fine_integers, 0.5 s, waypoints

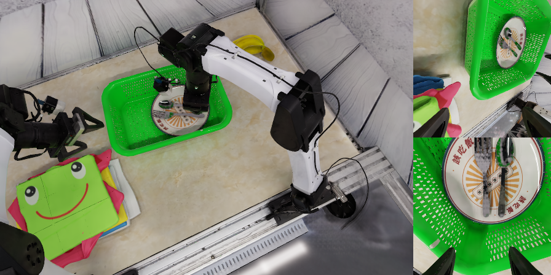R 367 -134 140, 5 1 -100, 86 -51 4, 60. L 377 172 167, 5 -63 -77, 7 -77 63, 87. Camera 4 2 809, 34 -15 -93, -42 -91 0
36678,-13401,13961,27183,15464,797,6047,37658,17173,16728,24529,1103,263,8686

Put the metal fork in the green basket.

31039,-21799,17413,26971,15849,1491,8716,37660,17171,16747,24528,1101,266,8720
